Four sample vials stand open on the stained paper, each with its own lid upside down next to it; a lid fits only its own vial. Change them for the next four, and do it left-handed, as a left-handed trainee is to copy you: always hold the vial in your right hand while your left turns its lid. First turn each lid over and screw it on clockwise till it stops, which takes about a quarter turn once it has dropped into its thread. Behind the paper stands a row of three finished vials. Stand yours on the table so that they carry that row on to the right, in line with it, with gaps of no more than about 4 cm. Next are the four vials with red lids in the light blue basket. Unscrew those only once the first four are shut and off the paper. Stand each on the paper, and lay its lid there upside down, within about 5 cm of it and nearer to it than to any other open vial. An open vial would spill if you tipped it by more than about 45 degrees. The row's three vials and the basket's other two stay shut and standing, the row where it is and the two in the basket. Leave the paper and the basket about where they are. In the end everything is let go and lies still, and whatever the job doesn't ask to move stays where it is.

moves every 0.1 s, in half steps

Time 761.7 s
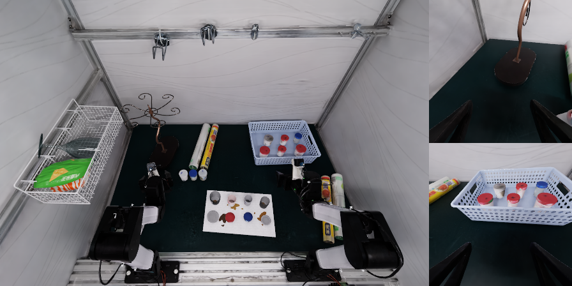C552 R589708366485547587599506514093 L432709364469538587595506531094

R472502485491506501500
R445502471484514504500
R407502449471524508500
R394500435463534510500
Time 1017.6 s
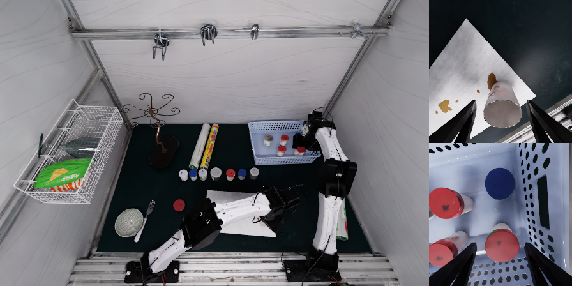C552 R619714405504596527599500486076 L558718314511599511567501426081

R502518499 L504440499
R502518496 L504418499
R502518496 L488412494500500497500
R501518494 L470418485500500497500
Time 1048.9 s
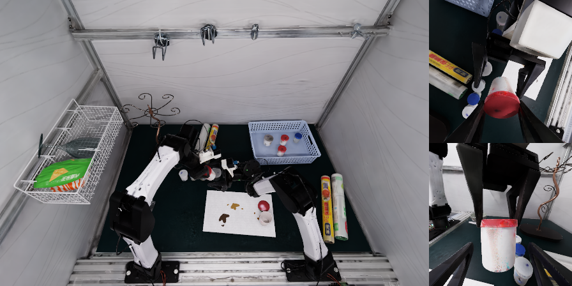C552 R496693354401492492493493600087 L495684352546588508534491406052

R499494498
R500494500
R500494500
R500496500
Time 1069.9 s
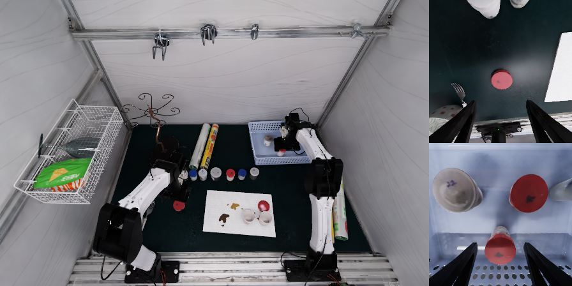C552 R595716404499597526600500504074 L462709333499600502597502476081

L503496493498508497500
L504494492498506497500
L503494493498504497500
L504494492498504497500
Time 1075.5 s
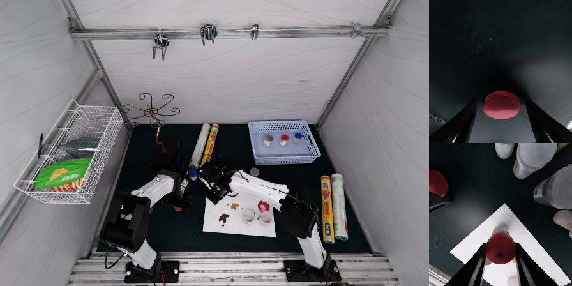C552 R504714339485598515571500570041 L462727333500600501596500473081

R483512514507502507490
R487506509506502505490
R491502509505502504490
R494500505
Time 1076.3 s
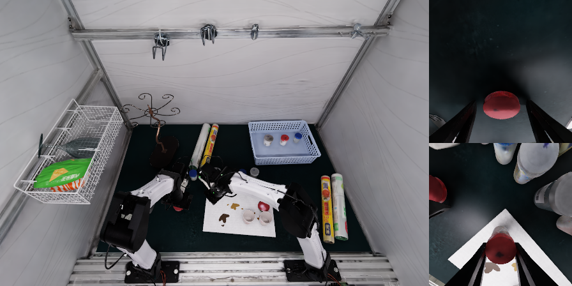C552 R502716341482597517572501570041 L462727333500600501596500473081

hold
hold
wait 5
R500500500
R500504500
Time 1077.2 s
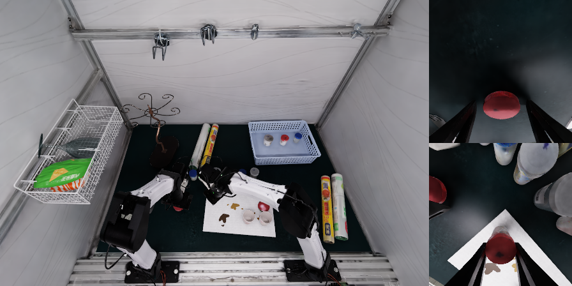C552 R502716341482597518572500570041 L462727333500600501596500473081

R500502500500500500534
R500502500500500500534
R500502500500500500523
hold
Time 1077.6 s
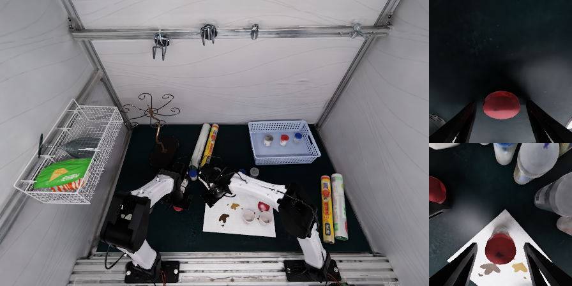C552 R502716341482597518572500570074 L462727333500600501596500473081

hold
hold
L500500500500500500464
L500500500500500500464
L502500499497500500480
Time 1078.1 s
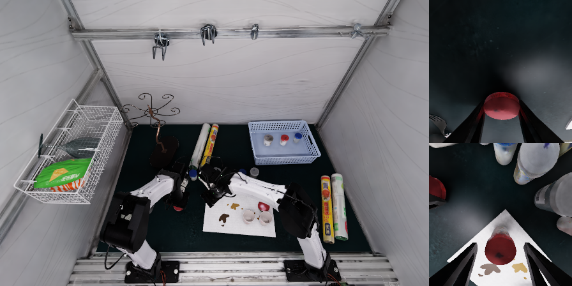C552 R502716341482597518572500570074 L462727333500600501596500473053

L500500497497500500493
L500500497497500500493
L499500498498500501493
R500484500
R500470500
R500442500
R498416501
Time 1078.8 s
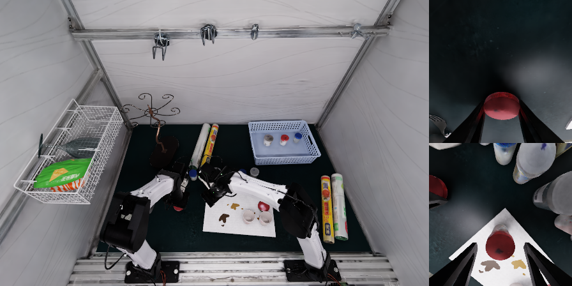C552 R502714341483597518572500570074 L462727333500600501596500473053

R508406501491504521500 L500478497
R525408497478508538500 L500454497
R543416488459514566507 L502418499
R553420494445520589507 L505388506505502496490
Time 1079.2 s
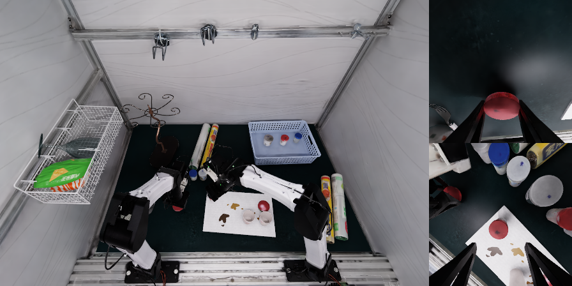C552 R508704341467594509575520563078 L462722332499600498596500473053

R544424493439520608508 L527380510522512482490
R523418491439518618505 L545388505534522468490
R509410489441514626507 L576410502550538449490
R506398491443514630500 L599424508561548434490
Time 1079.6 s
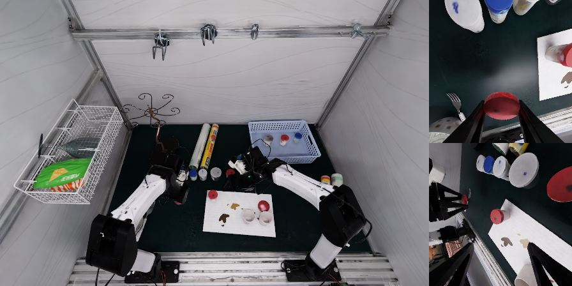C552 R520701341427568494563571532087 L467707333514598513593492464053

R510386493449512631506 L618436514570556425490
R515376497453512627500 L632430526578560420490
R513376501471506607500 L640416537587562415490
R514378502482502592500 L645402541592564412490
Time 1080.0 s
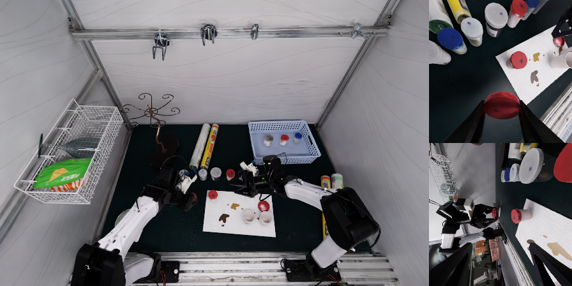C552 R522695341403526496526597504091 L481704331551580531576475440053

R513396498491498570500 L647390540598566410490
R515420494495494551500 L646378538601566408490
R517440493500494534500 L641368532604564408490
R511448492506492523500 L635362526603564406490
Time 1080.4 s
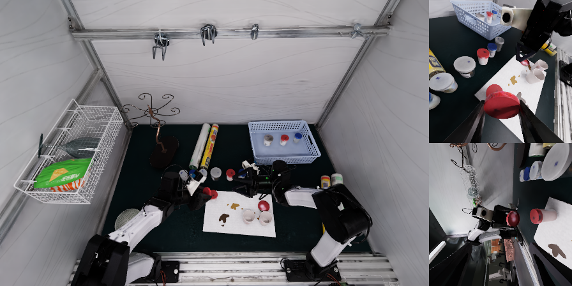C552 R522688340400504496504600496091 L498699336582546535549476417053

R505458494512494513500 L615366516593556416490
R505474496510494507500 L597372504586550424490
R505486496508496504500 L571384493573540440490
R506490498508496504500 L550396484561530454490
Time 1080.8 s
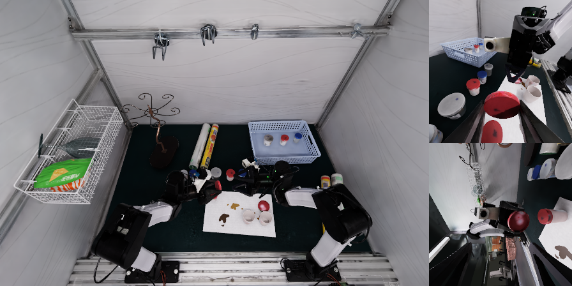C552 R523685340400501495501600499091 L509694340594517529531486406053

R504492499505498504500 L529408479547522466490
R503496500 L514418478535514477490
L509438481526510484490
R500504500 L507456483519508489490
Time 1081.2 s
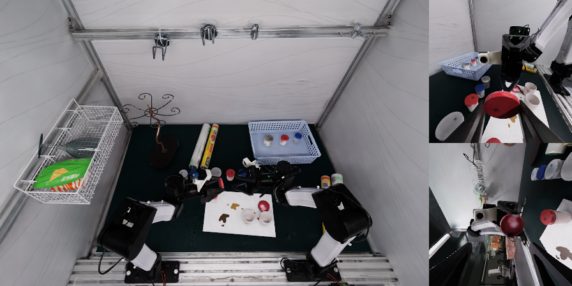C552 R523683340400499494499600501091 L511687339597505525525494403053

R501504502 L507462485516506491490
R501504502 L505468487514506492490
R501504502 L503474490511504495490
L501480494508502497490
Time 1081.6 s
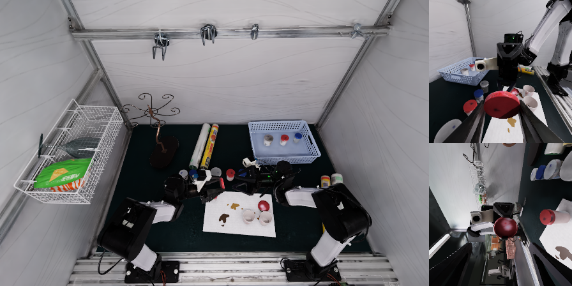C552 R523683340400499494499600501091 L512684338597501523523499403053

L500488497
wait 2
L500506503
L500506503
L500506503
L500504503
L500504503
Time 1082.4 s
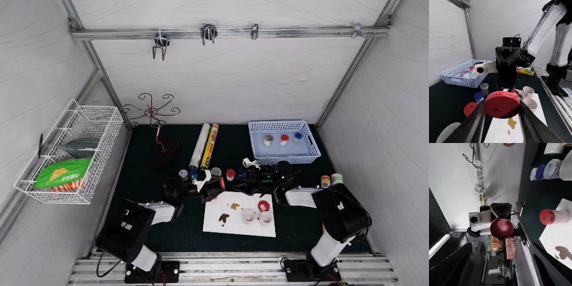C552 R523684340400499494499600501091 L512682337598500522522500402053

L500506503
L500504503
hold
hold
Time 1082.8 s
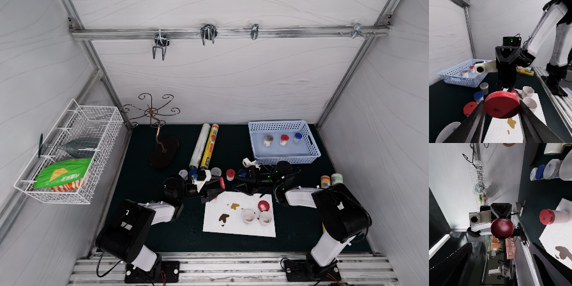C552 R523684340400499494499600501091 L512683337598500522522500402053

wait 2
R484502499
R469502495
R454502494
R438500493
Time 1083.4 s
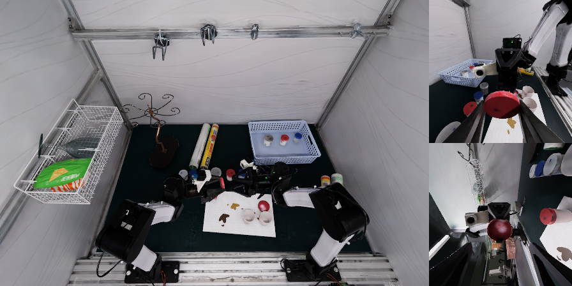C552 R520685338400500493500600499091 L512683337598500522522500402053

R442494498
R446488504507504503500
R460484509507506503500
R468484511507506503500
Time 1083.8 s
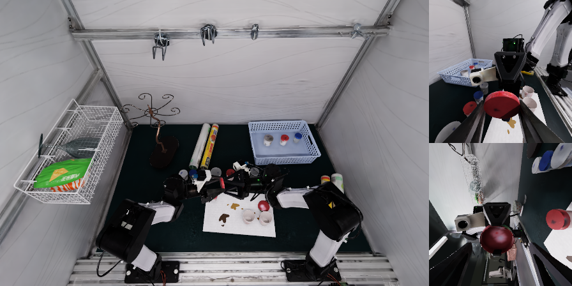C552 R513686337400500492501600498091 L512683337598501522522499402053

R480486510507504503500
R485486511507504503500
R489486508507502503500
R489486508507502503500
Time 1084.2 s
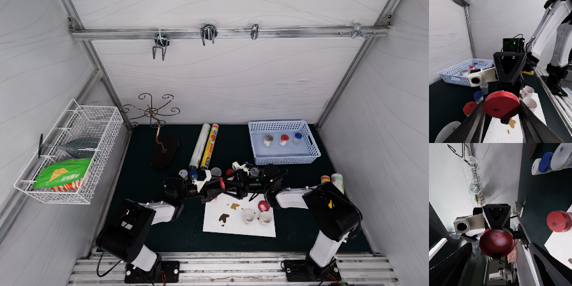C552 R512686337400501494501600498091 L512683337598501522522499402053

R489484505507502503500
R489484505507502503500
R491486504507500503500
R495490504
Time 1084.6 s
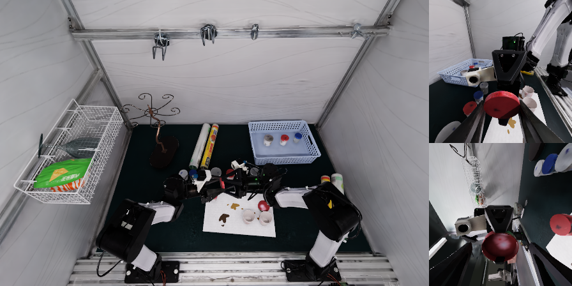C552 R511685338400500494500600500091 L512683337598501522522499402053

R500496503
R500500500
hold
hold
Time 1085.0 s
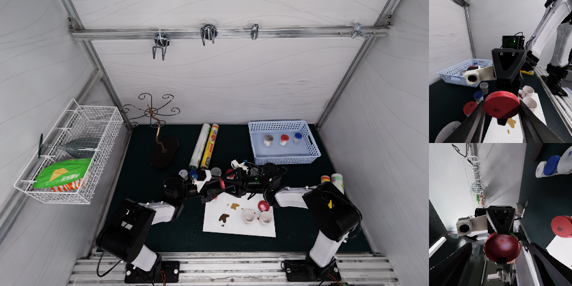C552 R510684338400500494500600501091 L512683337598501522522499402053

R500502500500500500460
R500500500500500500460
R500500500500500500470
R500498497501500502491
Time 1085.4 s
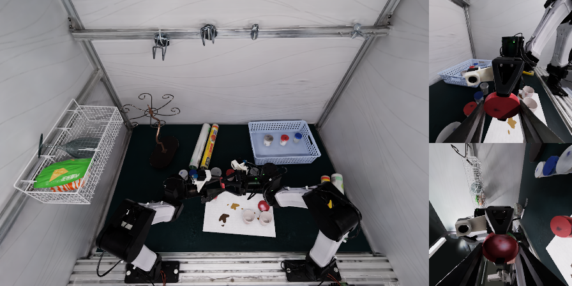C552 R510685338400500494500600501053 L512683337598500522522500402053

R500498500501500502492
R500498500501500502492
hold
L500500500500500500540
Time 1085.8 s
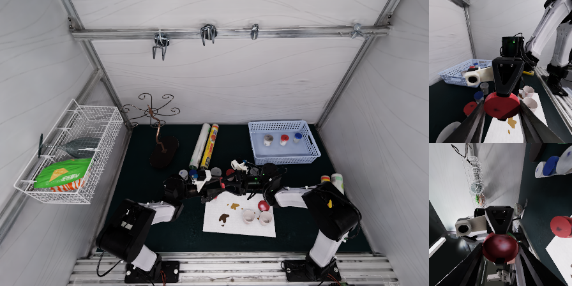C552 R510685338400500494500600501052 L512683337597500522522500403059

L500500500499500498540
L500500500499500498528
hold
L499496498
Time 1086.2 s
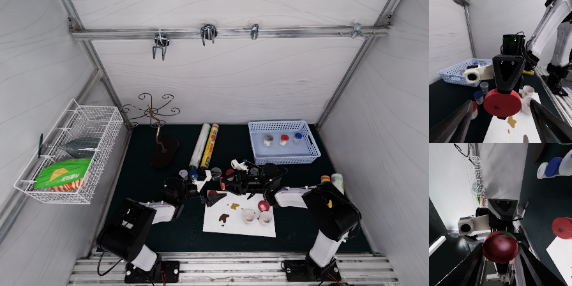C552 R510684338400499494499600503052 L512683337597501522522499403093

R502504499 L499496498
R502504499 L499496498
R500504497
R514504502 L487500495
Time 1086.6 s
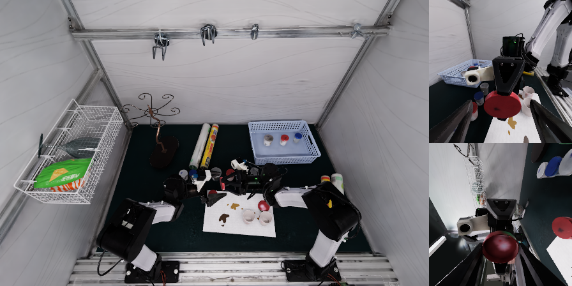C552 R510684338400499494499600502052 L512683337597500522522500403093

R528504505 L473502493
R548510505497502490490 L451506486495496506500
R562514504499502481490 L433506482492494513500
R565524495503506453490 L415510477476482532500
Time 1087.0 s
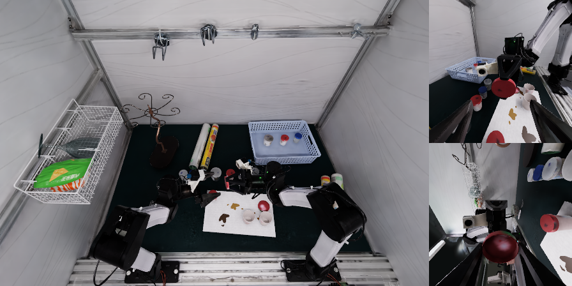C552 R517686341400505498505600500052 L504682338596503528528499404093

R563534482507506428490 L408528478460474551500
R559556472507508404490 L398556475437464567500
R567582469504514379490 L387578480421454582500
R581606459500518360490 L366596478406442592500
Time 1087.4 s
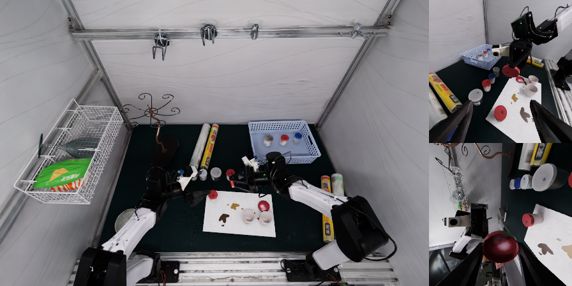C552 R521688342406533505533594503052 L493681339588526539542493410093

R592614446500520345490 L347598465399434602500
R606610441501520337490 L333594453396432609500
R620604444501520337490 L325590441394430613500
R624598457501520354490 L325590431395434610500
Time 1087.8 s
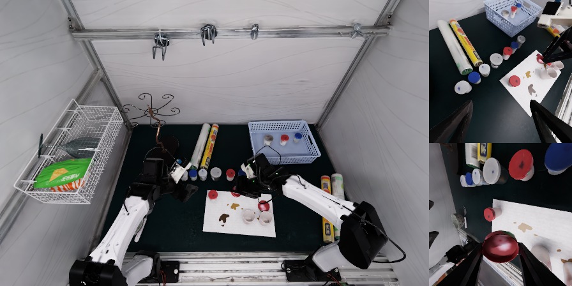C552 R527700336448584513585553501052 L475687341554572544572486432093

R624598470500522370490 L333590425398438605500
R606598480499520400490 L366574424418452581500
R584584487503516429490 L398546433438464562500
R558568498504512458490 L435518448464478538500
